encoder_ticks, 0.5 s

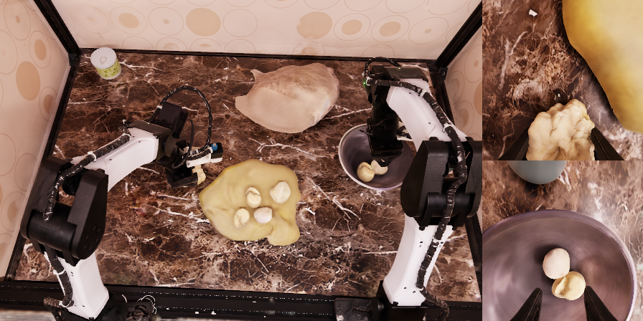R joints 4 124 103 -81 16 94, 370 -353 82, -21 -26 -94, -98 9 19, 44. L joints -22 115 73 -40 14 56, 354 133 18, 6 -27 -96, -98 -22 0, 57. Camera -2 8 866, 42 -1 -91, -1 -100 0
2098,3459,3219,1130,2226,3122,44,1801,3358,2884,1596,2202,2687,57

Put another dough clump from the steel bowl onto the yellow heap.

2085,3479,3218,1147,2221,3116,44,1801,3358,2884,1596,2202,2687,55
